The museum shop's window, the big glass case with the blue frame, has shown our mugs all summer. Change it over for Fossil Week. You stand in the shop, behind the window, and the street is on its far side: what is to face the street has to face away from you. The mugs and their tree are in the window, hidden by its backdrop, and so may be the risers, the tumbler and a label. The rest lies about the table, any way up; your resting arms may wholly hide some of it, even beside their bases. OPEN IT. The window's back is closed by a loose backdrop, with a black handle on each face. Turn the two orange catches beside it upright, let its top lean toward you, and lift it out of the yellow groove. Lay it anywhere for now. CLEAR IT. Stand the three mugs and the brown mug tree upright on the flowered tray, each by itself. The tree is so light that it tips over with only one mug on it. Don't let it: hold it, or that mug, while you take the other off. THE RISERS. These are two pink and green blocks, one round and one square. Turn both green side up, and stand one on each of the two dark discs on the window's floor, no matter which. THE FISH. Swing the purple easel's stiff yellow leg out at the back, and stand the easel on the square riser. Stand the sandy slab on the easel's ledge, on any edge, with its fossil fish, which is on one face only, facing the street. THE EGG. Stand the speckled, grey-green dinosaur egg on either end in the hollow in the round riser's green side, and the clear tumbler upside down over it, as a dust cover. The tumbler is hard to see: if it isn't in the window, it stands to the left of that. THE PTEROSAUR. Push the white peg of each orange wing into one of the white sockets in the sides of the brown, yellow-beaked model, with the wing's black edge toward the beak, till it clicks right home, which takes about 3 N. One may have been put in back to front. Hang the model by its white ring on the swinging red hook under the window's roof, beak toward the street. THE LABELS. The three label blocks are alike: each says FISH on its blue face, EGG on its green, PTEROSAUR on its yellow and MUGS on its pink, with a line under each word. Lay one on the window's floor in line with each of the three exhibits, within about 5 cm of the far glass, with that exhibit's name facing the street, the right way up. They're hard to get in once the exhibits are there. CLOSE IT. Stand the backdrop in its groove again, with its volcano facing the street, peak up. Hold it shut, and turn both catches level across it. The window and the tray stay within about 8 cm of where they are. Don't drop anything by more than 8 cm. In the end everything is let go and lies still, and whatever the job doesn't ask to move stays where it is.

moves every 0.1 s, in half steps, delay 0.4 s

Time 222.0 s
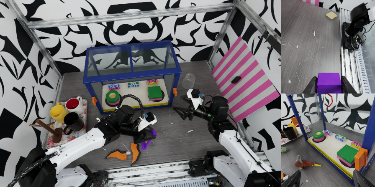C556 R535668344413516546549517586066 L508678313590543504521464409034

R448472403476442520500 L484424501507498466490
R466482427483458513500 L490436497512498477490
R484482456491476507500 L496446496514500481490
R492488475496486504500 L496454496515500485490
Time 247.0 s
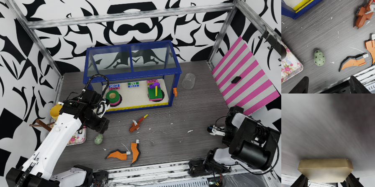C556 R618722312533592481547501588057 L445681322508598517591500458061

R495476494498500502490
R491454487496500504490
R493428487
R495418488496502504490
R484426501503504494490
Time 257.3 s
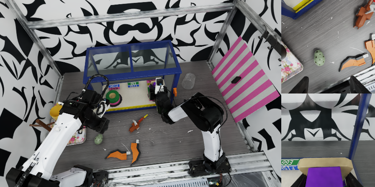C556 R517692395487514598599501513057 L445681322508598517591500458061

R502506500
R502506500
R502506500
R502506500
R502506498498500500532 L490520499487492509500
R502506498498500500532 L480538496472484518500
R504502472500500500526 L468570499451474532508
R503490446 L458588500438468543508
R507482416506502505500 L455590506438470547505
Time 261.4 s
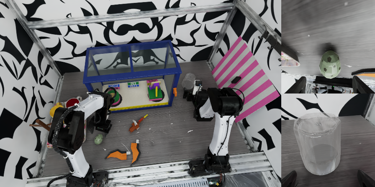C556 R579715403499530595600499501095 L435710321476590463596516477069

R498486504
R498490502
R500494500
hold
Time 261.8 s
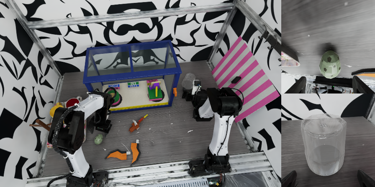C556 R578714403498529596600499502095 L435710321476590463596516477069

hold
hold
hold
L498508496
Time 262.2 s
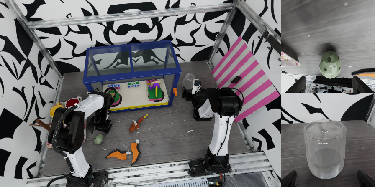C556 R577713403498526596600499503095 L435710321476590463596516477069

L497514494
L495528488
L492542481
L492548479
L491546485
L493538493
L494532495
L494524497
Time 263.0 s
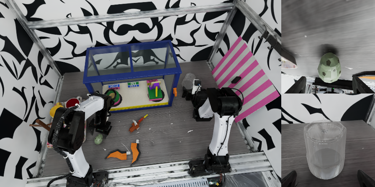C556 R577713403498526596600499503095 L434713318475589462596516476069

L496516498
L496512498
L496510498
L496510496
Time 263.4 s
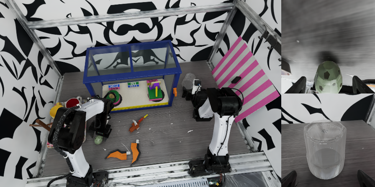C556 R577713403498527596600499503095 L434717317476590463596516477069

L494510495
L496508496
L496504498
hold
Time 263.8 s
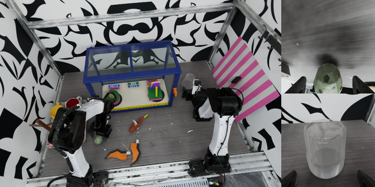C556 R577713403498527596600499503095 L434718318476590464596516477069

hold
hold
hold
R499502506 L500500498500502500460
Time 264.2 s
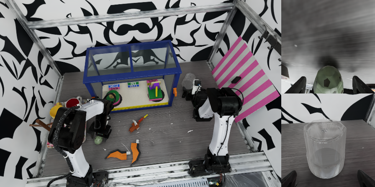C556 R577713403498527596600499503095 L434719317476590463596516477069

R499504512 L500500500500502500460
R498506524 L499470494498500500460
R495508534 L497440488494500501460
R495514540 L499408494500502502460
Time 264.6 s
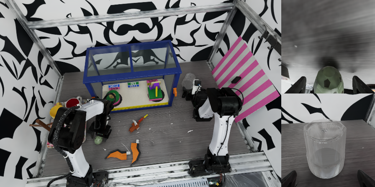C556 R577713403498527596600499503095 L433719317476590463596516477050

R495528540 L503382508508504501460
R495536538492500501500 L513392539534516505490
R495534538492500501500 L519414562551526512490
R495530536494500499500 L540442594577534515490
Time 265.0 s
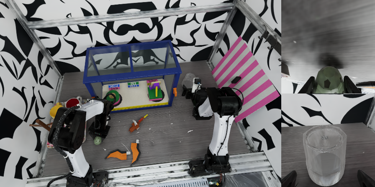C556 R577711407498524597600499503095 L433715316475589461596516476043

R493530534 L559458630601536513490
R494532526494498499500 L562454664624520505490
R494530520494498499500 L558440684637504494490
R495526512 L547416693644488482490
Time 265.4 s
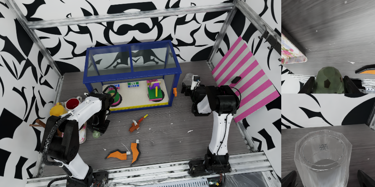C556 R577712413498524597600500502095 L436703324469594483592525468042

R497524508 L542396690649478475490
R497522506 L542380668645474466490
R497522506 L547366649642474458490
R497520506 L543356632637476448490
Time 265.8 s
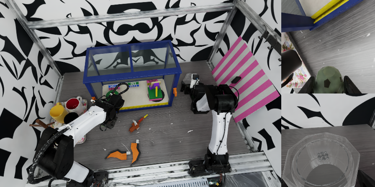C556 R577714416498525597600500503095 L443701342467587536587543476042

R497520506 L535348624634478439490
R498516504 L526364617620482436490
R498510502 L517386608610488437490
L509434581585492451490
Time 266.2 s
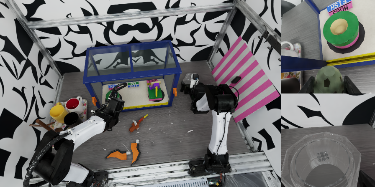C556 R577714416498525597600500503095 L447696361470558575592539507042

L505468557563496463490
L513494531542500474490
L516508519528504482490
L517488514525504484490
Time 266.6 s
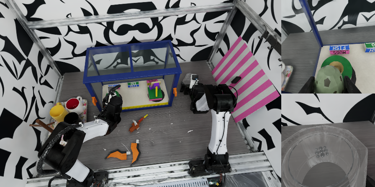C556 R577716417498527596600500503095 L449691375472530591596513525042

L515466513523504484490
L515456513523504486490
L515456511521504486490
L515458511519504486490
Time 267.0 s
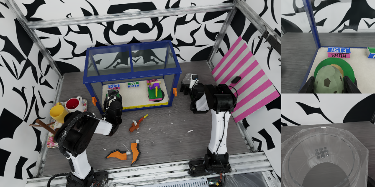C556 R577716417498527596600500503095 L449700377472525593596509526042

L513462511519504488490
L513464509517504489490
L511470509515502491490
L508478505509502493490
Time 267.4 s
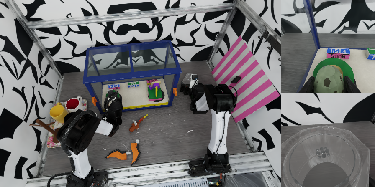C556 R577716417497527596600500503095 L449699378473523593596507526042

L504486504506500497490
L502492504
L502492502
L500496502
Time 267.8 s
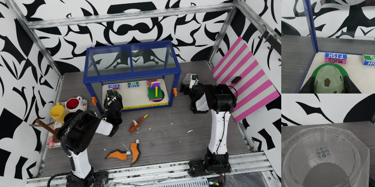C556 R577716417497527596600500503095 L450696379474518595597501526042

hold
hold
R500500500500500500460 L495498508
R500500500500500500460 L493498513
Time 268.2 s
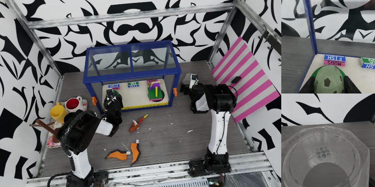C556 R577716417497527596600500503095 L451695379475517595597500526042

R500500500500502500460 L492498523504502500490
R500500500500502500460 L489502529506504503490
R500500500500500500460 L489514531506504503490
L493522530504504504490
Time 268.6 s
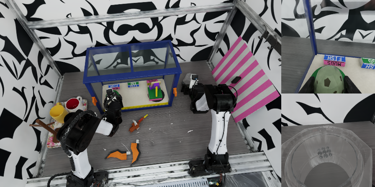C556 R577716417497527596600500503081 L451694380475516595597499526042

L498530520504504504490
L501534512
L501534506
L500530504
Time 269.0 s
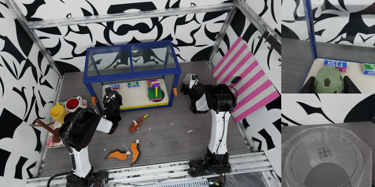C556 R576716417497527596600500503081 L449695384475514596597498525042

L500520504
L500514504
L498508504
L498506502
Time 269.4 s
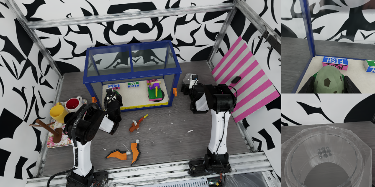C556 R576716417497527596600500503081 L449701385476513596597499524042

L498508502
L498508502
L498510502
L498510500
